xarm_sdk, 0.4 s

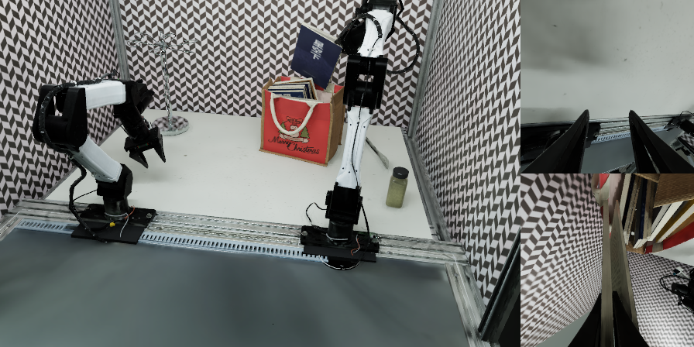R 457 -251 380, 54 69 -48, -83 34 -45, 10. L 157 247 97, 15 -27 -95, 27 -91 31, 50. Camera -891 -226 733, 84 13 -52, 15 -99 1
right.set_servo_cartesian([456.8, -250.9, 380.5, -136.9, 49.1, -77.3])
right.set_gripper_position(89)
left.set_servo_cartesian([157.5, 247.4, 96.9, 162.1, -3.8, 17.7])
left.set_gripper_position(457)

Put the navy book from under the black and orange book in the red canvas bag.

right.set_servo_cartesian([450.8, -247.3, 381.2, -138.7, 50.7, -77.7])
right.set_gripper_position(0)
left.set_servo_cartesian([157.5, 247.4, 96.9, 162.1, -3.7, 17.7])
left.set_gripper_position(453)
